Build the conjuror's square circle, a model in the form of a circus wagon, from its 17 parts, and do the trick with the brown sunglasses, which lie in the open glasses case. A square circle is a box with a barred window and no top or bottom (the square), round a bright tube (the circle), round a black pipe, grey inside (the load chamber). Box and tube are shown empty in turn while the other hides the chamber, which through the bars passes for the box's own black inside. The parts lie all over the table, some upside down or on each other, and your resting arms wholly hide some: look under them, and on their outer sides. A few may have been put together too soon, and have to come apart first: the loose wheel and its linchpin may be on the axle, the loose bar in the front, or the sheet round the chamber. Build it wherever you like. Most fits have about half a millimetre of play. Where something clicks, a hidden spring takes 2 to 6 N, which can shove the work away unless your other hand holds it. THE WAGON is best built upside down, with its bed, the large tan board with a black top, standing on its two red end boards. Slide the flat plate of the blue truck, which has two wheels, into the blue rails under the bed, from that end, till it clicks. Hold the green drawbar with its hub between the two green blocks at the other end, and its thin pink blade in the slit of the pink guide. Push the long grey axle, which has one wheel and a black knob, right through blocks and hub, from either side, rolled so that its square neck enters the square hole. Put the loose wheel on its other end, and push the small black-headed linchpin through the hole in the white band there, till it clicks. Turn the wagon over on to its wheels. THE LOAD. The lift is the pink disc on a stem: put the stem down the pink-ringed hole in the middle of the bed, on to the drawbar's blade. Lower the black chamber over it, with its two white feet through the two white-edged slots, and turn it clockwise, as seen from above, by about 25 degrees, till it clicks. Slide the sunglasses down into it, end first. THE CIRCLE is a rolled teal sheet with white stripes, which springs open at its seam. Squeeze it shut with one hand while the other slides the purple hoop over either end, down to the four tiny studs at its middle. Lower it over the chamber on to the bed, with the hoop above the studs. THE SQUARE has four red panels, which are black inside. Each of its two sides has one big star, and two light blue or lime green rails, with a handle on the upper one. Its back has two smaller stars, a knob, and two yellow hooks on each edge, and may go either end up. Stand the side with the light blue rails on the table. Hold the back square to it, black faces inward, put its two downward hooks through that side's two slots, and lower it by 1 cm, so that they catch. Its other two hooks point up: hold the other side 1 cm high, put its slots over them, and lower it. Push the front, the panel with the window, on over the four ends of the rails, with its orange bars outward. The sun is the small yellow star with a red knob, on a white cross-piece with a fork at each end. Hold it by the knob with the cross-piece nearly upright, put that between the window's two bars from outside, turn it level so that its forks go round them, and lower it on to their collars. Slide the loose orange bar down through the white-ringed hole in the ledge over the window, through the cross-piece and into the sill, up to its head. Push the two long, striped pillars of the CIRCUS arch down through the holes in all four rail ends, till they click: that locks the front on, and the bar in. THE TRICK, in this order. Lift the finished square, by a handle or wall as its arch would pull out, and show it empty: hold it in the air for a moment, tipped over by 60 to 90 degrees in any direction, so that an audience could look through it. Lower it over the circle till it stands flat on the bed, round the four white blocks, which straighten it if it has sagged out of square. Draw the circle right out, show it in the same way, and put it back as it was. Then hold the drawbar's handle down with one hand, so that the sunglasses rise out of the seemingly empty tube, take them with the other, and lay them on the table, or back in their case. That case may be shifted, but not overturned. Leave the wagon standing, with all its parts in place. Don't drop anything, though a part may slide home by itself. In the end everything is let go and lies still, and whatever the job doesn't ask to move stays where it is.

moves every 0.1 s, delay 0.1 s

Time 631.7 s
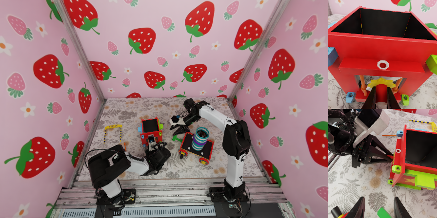C548 R519674362425560471463499593041 L490694358481529594598495521014

L499499498497501514490
L499498498497501515490
L498499498497501515490
L498499498498501515490
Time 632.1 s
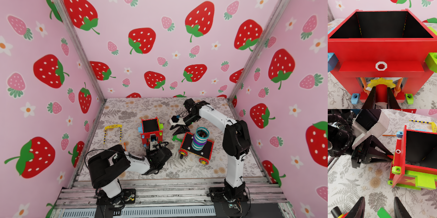C548 R519674362425560471463499593041 L491693358479530593598504520014

L497500498498500515490
L497500499498500515490
L497501499498500515490
L497501499498500516490
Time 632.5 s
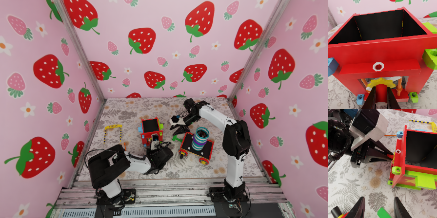C548 R519674362425560471463499593041 L491693358477530593597515519014

L498502499498499516490
L498502499498499516490
L498502499498499513490
L496503499499499510490
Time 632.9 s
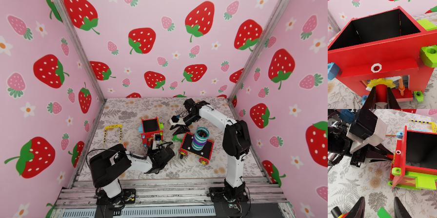C548 R519674362425560471463499593041 L491692358475529592595525518014

L496504499499499508490
L497504499500499507490
L497504499500499506490
L497504499500499506490
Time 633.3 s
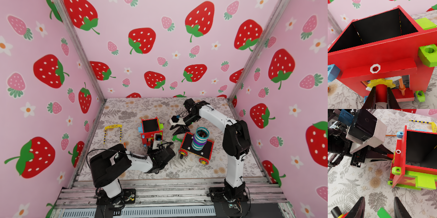C548 R519674362425560471463499593041 L491692358473528592594528519014

L498503499499500504490
L499503499499500503490
L499502499
L499502499
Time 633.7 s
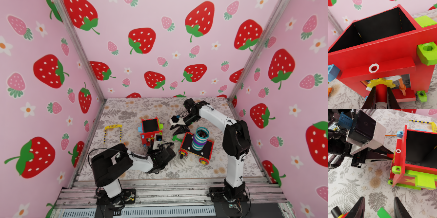C548 R519674362425560471463499593041 L490692358472527592593531519014

L499502499
L499502499
hold
hold
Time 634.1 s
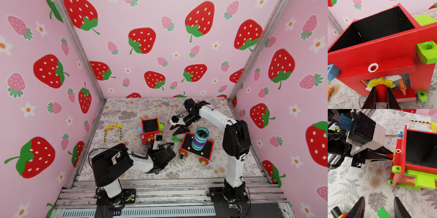C548 R519674362425560471463499593041 L490693358472527592593532519014

hold
L500502500499500504490
L500502500498500509490
L500503501498500513490
L501502501497500514490
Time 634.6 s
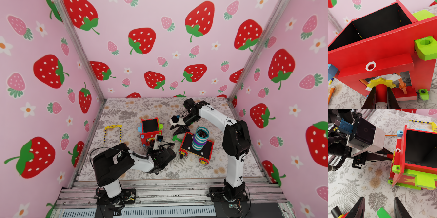C548 R519674362425560471463499593041 L490694358470527592591537518014

L500501501497500515490
L500500500497500515490
L500501500498500515490
L500502500498500515490
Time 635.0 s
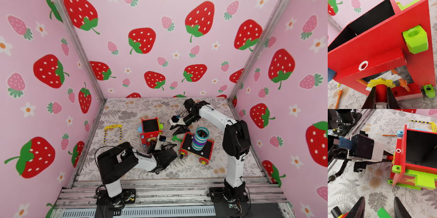C548 R519674362425560471463499593041 L490695358467525591584551517014

L500503500498500515490
L500502500498500515490
L500503500498500514490
L500503500498500513490
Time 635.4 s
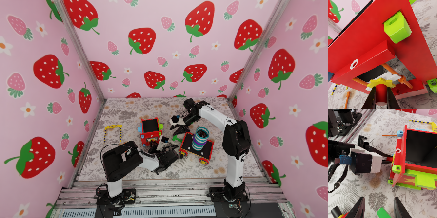C548 R519674362425560471463499593041 L490697358463523590576564515014

L500505500499500509490
L500505501500500505490
L500503501
L501502501
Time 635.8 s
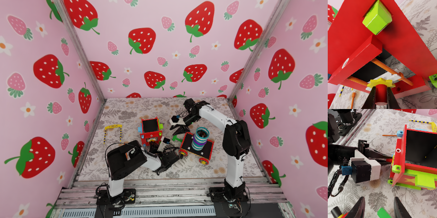C548 R519674362425560471463499593041 L490698358461520590569571514014

L501502500
L501502500
L501502500
L501502500
L501502500
L501502500
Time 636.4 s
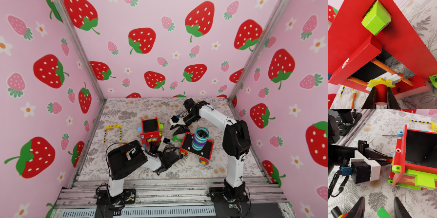C548 R519674362425560471463499593041 L490698358461519590568572514014

L501502500
L500502500
L501502500
L501502500
hold
L501502500499500499530
L500502500499500499530
L500501500499500500523
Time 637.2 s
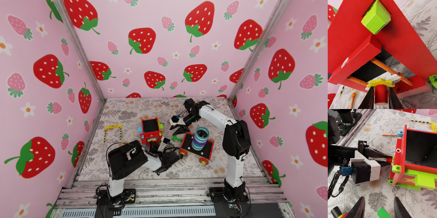C548 R519674362425560471463499593041 L490699358461520590569571514031

hold
L500497501
L500497501
L501496497
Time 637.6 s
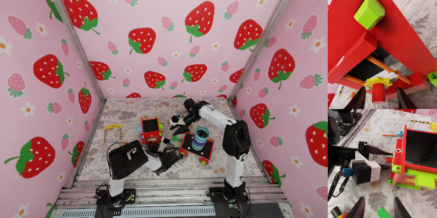C548 R519674362425560471463499593041 L490699358461521590569572513043

L502494493502500500500
L504494488
L504494486
L501494487
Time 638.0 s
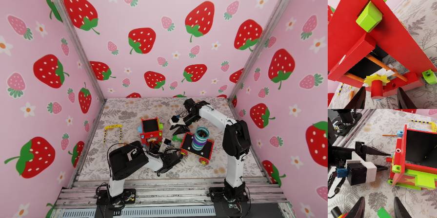C548 R519674362425560471463499593041 L492699356463521590570570512043

L497495488502498503500
L494497489501498505500
L495496489501498505500
L495495489502499505500
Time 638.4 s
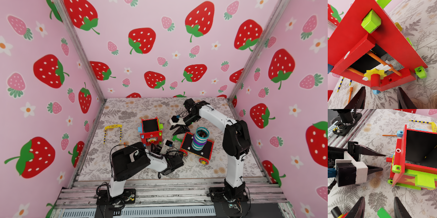C548 R519674362425560471463499593041 L494698353462522590571569513043

L496495490502499504500
L494496493502500505500
L494496497502500505500
L494496499502500504500
